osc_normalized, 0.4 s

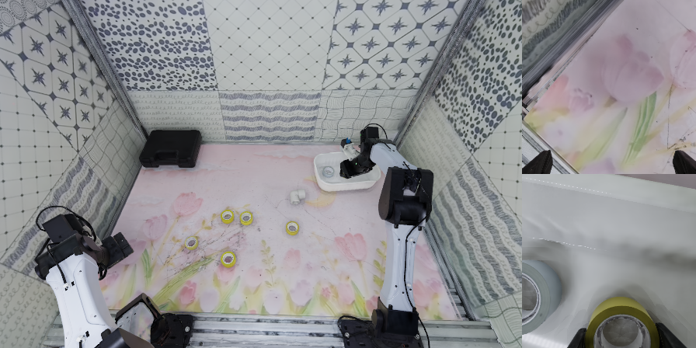R 560 -321 23, 36 16 -92, 36 -93 -2, 45. L 146 443 132, 30 28 -91, 69 -73 0, 93. Camera -91 -11 805, 63 4 -77, 3 -100 -3

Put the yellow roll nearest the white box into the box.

[-0.017, -0.002, 0.136, 0.001, -0.008, -0.001, -0.20, 0.000, 0.000, 0.000, 0.000, 0.000, 0.000, -1.00]
